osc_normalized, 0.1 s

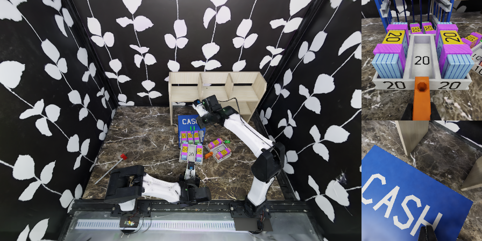R 413 -51 221, 49 34 -80, 57 -82 0, 2. L 176 1 103, 92 -10 -37, -12 -99 -2, 16. Camera -134 55 883, 64 0 -77, 1 -100 1

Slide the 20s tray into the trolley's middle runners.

[0.000, 0.000, 0.000, 0.000, 0.000, 0.000, 0.94, 0.004, -0.001, -0.002, 0.000, 0.000, 0.000, 1.00]
